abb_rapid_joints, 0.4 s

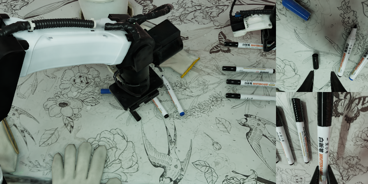R joints 0 129 109 -71 0 -89, 434 -302 61, -2 1 -100, 100 -1 -2, 12. L joints -51 111 80 -54 -1 -89, 244 21 52, 5 -5 -100, 64 -77 7, 28. Camera -108 -5 703, 51 4 -86, 7 -100 0
T_ROB_R: MoveAbsJ [-0.4,128.8,108.9,-70.8,-0.3,-89.2], vmax, fine, tool0;
T_ROB_R: g_MoveTo 12.1;
T_ROB_L: MoveAbsJ [-50.6,111.5,79.6,-54.1,-1.1,-89.3], vmax, fine, tool0;
T_ROB_L: g_MoveTo 27.7;

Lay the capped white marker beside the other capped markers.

T_ROB_R: MoveAbsJ [-0.6,130.5,107.1,-67.0,0.2,-90.4], vmax, fine, tool0;
T_ROB_R: g_MoveTo 0.0;
T_ROB_L: MoveAbsJ [-50.1,114.0,81.2,-57.8,-1.0,-88.3], vmax, fine, tool0;
